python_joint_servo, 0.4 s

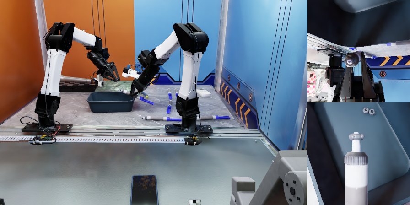R joints 37 84 48 -23 -21 -27, 241 -46 97, 18 59 -79, 94 -34 -4, 18. L joints -23 113 93 -74 52 -87, 287 44 163, -33 -70 -63, 91 -41 -2, 24. Camera -976 -165 491, 94 1 -34, 1 -100 0
right.servo_j([0.650, 1.466, 0.845, -0.400, -0.363, -0.464])
right.gripper.move(0.018)
left.servo_j([-0.396, 1.975, 1.626, -1.290, 0.905, -1.516])
left.gripper.move(0.024)

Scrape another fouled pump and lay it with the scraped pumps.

right.servo_j([0.694, 1.496, 0.894, -0.308, -0.305, -0.366])
right.gripper.move(0.000)
left.gripper.move(0.000)
